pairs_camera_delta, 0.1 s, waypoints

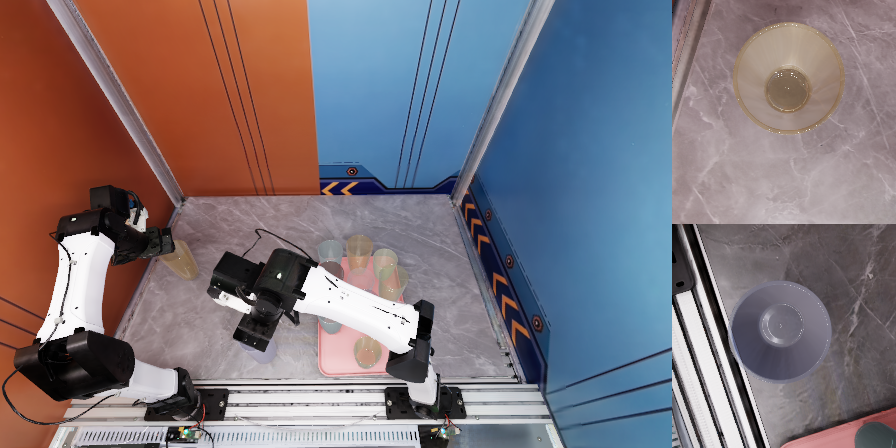R -162 208 632, -32 52 79, 29 -74 60, 93. L -485 72 773, -12 28 95, 95 -23 19, 93. Camera 880, -1 -64 -77

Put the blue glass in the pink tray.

R: position x=-1 y=+5 z=+3 rotation rx=-0.6 ry=+0.8 rz=-0.9 grip=+1 | L: position x=-3 y=-16 z=+7 rotation rx=+2.5 ry=+0.1 rz=+1.2 grip=+1
